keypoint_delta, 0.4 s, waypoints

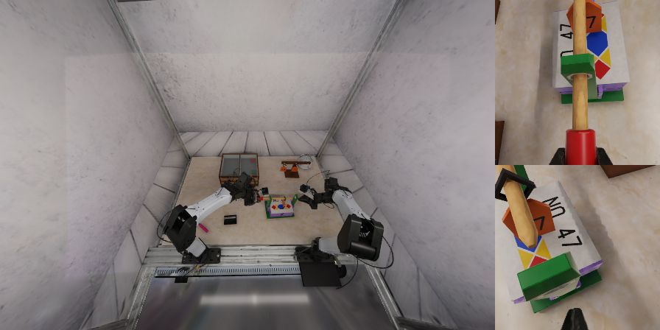R 316 767 383, -66 70 28, 37 -2 93, 0. L 60 737 373, 64 76 13, 2 15 -99, 20. Camera 902, 0 76 65, 100 0 0

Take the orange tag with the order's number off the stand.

R493501502499499500499500500 L510500504501497513501500489
